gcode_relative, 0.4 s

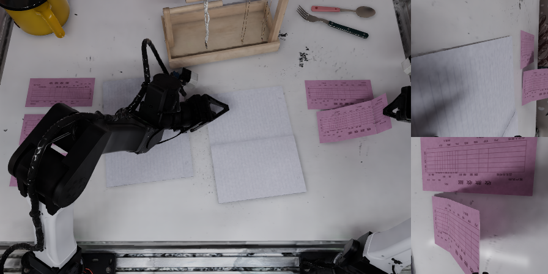R 332 -410 113, 28 35 -89, 1 -93 -37, 0. L 367 -27 34, 30 -83 -48, -3 -51 86, 49. Camera -4 -1 852, 35 1 -94, 0 -100 -1

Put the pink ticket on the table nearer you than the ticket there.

T1 G91 G1 X-9.3 Y-1.3 Z-39.1 A0.9 B2.6 C-0.5 S0.0
T2 G91 G1 X0.0 Y0.0 Z0.0 A0.0 B0.0 C0.0 S49.8
